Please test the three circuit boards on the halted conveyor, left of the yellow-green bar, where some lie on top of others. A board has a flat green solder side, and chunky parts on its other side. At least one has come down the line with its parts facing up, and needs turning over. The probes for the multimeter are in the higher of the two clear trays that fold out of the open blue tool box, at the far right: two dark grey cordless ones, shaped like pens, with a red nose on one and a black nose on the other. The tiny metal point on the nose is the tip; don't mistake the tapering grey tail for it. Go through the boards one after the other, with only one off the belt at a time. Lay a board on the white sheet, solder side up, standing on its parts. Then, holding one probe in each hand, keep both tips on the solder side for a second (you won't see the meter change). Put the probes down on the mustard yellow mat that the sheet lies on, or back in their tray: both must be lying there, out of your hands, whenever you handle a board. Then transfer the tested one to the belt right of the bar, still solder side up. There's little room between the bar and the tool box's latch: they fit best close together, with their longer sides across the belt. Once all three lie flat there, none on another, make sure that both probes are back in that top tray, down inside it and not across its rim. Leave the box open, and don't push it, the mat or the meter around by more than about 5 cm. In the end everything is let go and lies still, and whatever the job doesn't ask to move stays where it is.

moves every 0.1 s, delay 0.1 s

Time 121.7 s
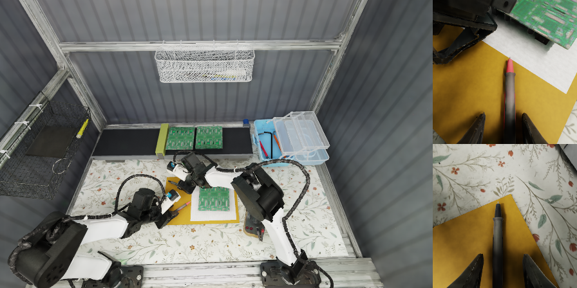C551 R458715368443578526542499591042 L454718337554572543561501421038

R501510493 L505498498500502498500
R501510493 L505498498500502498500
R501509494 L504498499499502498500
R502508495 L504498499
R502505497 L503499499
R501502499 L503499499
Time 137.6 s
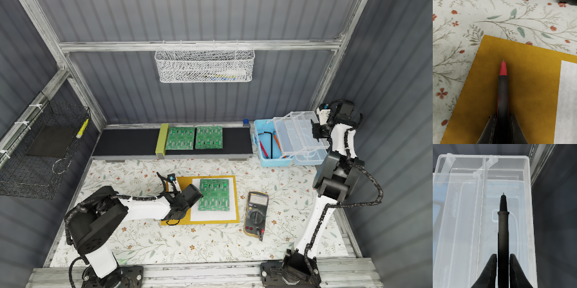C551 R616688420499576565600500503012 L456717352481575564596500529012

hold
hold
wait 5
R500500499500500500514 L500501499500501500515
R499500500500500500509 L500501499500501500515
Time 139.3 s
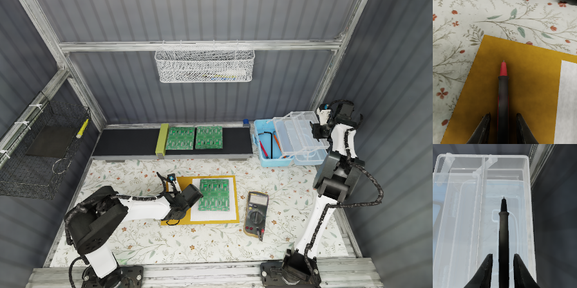C551 R616688419498577564600501503021 L455717351479575563596502529026

R491446484505499500500 L497444485497519499500
R484449472508500500500 L484453487500533496500
R479449463511500500500 L467473485502544497500
R480452464511500499500 L450490484502546499505
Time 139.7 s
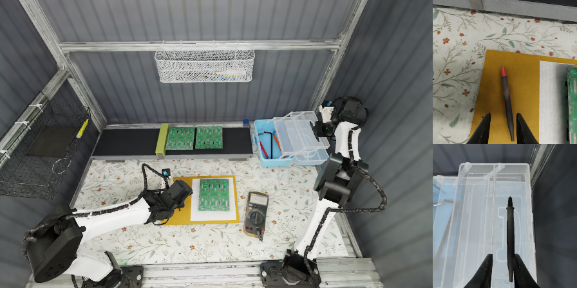C551 R613679413496576565600503503021 L450701347494575565599498511026

R486453472511500497500 L455488487504548498505
R495466487508501497500 L466481493507543497508
R498480495505501498500 L471480495508539498506
R500490500503500499500 L470487497506527501505
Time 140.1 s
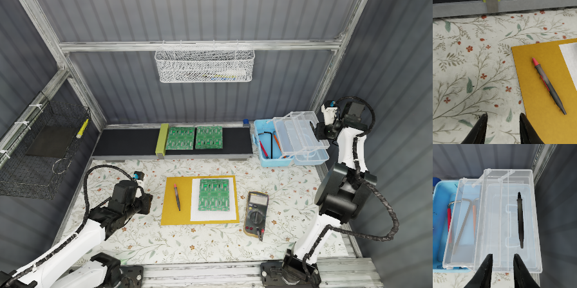C551 R608668404497571570600501503021 L427698344514574566598496483034

R500493500 L466492500505515503500
R500493500 L483493500504511502500
R501493500 L498492501504510501500
R501493500 L509492501503509499500
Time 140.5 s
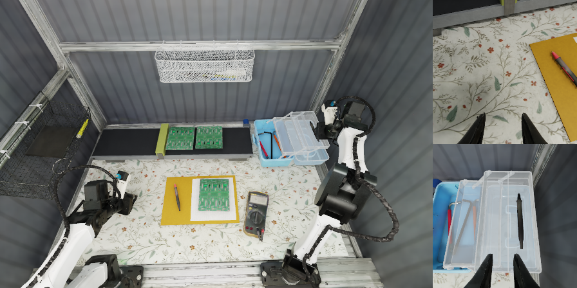C551 R608668404497571570600501503021 L414697344517573566597500475037

R500493500 L509491502503507498500
R500494500 L507491503503505498500
R499494499 L506490504504504498500
R499495499 L505491504503503498500
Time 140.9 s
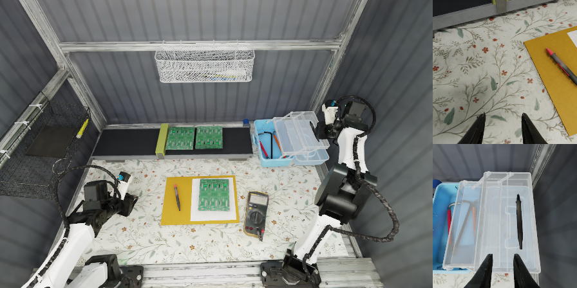C551 R609667404497571571600501503021 L415697343520573565595500470037

R500497500 L503491504503502498500
L502492505503501499500
R500502500 L501494504
R500502500 L499497502
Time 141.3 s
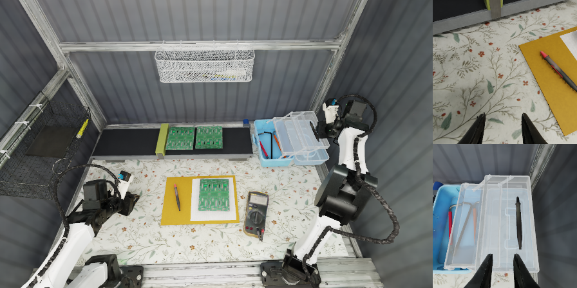C551 R608666404498570572600500503021 L416696344524572565594499467037

R500502500 L499497502
R500502500 L499498502
L499498502
R500502500 L499498502
L499499501
R500502500
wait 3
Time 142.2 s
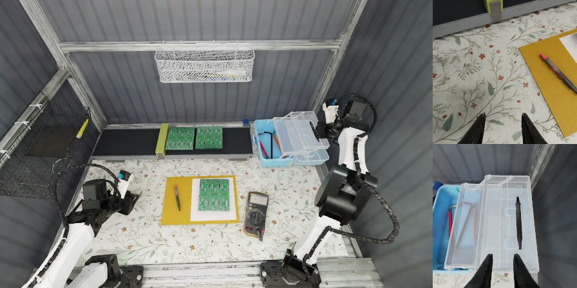C551 R608666404498570572600500503021 L416695344524571566594500467037

hold
R484504497504494496500
R468505493508488492500
R445504484511481489500
R429491483515476486500
R421483482518475484500
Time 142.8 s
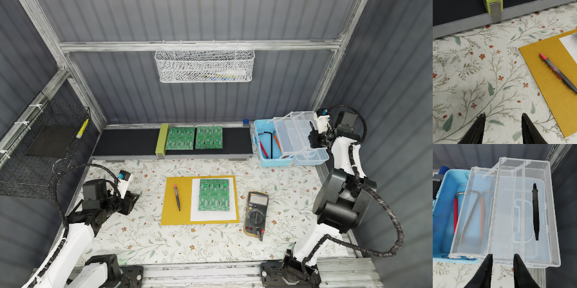C551 R598673397493570571599497513021 L416695344524571566594500467037

R422483481518475484500
R429489480517478482500
R435495478517481480500
R441500473517486477500
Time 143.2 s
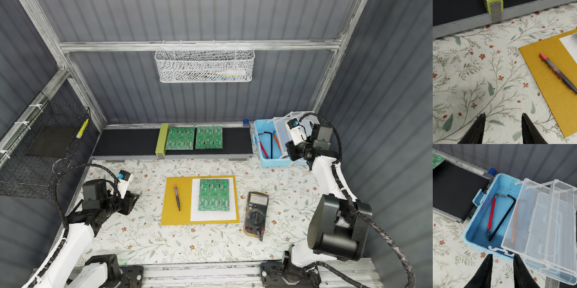C551 R572672388482562577591481537021 L416695344524571566594500467037

R445501470519489474500
R452499468521494471511
R458498466523497470511
R463497464525501469516
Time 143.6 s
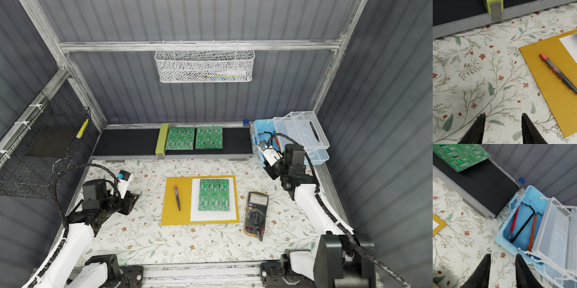C551 R549677373480555581575455549028 L416695344524571566594500467037

R467496462527504469510
R466493460529506471515
R465490459530508473510
R462489458529507477515
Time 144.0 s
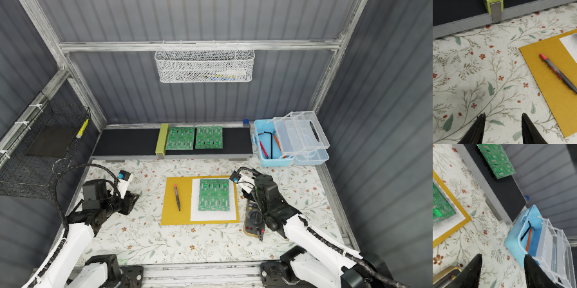C551 R529682356483542589550426544047 L416695344524571566594500467037

R460489457528507479511
R458494455525505482512
R454499452523503484506
R460509460519501489500
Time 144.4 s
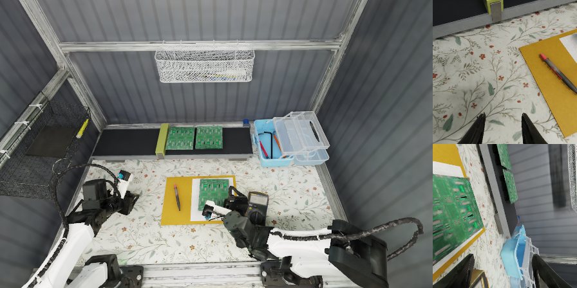C551 R508687338480526594522407530064 L416695344524571566594500467037

R466518469515500493500
R481521487509501497500
R490522498505502500500
R495511504503502503500
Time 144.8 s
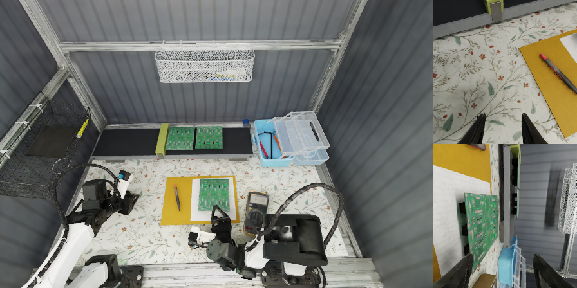C551 R497699328476520595502402521065 L416695344524571566594500467037

R496505505503502502500
R495502508502502503500
R495505511502502503500
R496509511502502501500
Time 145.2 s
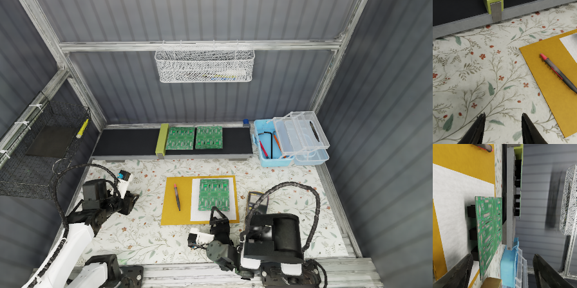C551 R496702329476519595501402520065 L416695344523571566594500467037

R497510509501502500500
R499507507
R501505506501503501500
R501503504501503500500
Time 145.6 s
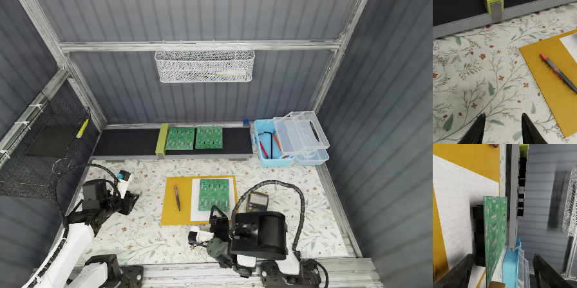C551 R496706331477519595500402520065 L416695344523571566594500467037

R500502503
R500500502
R500500502
R501501502
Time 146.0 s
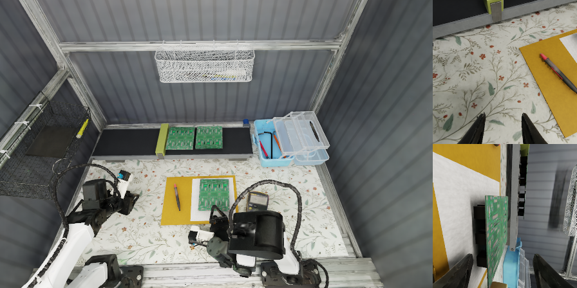C551 R496707332477519595500402520065 L416695344523571566594500467037

R501501502
R501501502
R502500502
R502499502
R503499501
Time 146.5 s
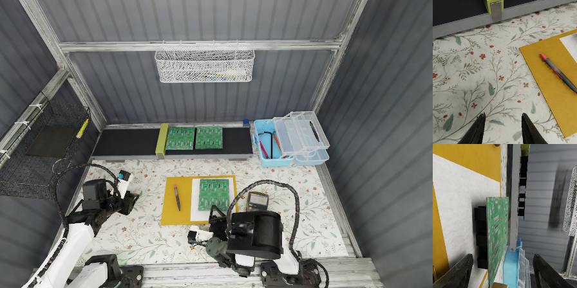C551 R496707332478519596500402520065 L416695344523571566594500467037

R502499500
hold
hold
hold
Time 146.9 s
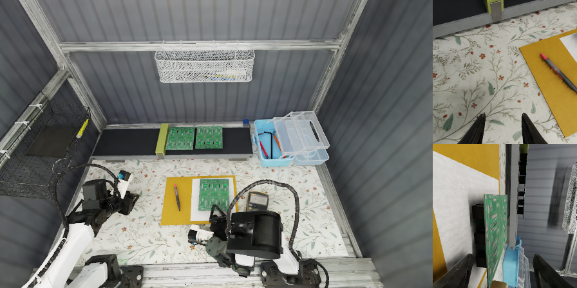C551 R496707332480518596501402519065 L416695344523571566594500467037

hold
R494499506500497500500
R488498513500495501500
R489499518500496500500
R490501519500497500500
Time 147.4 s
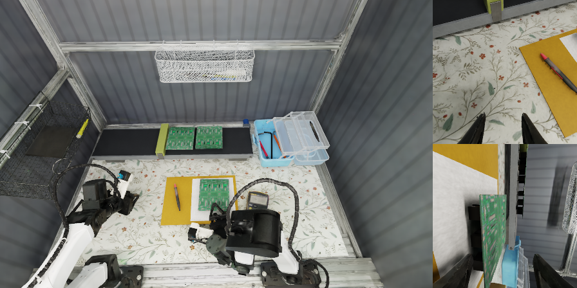C551 R496707335480518596501402518065 L416695344523571566594500467037

R493501511500497499500
R495501504
R496500500499497500460
R496500499499497500460
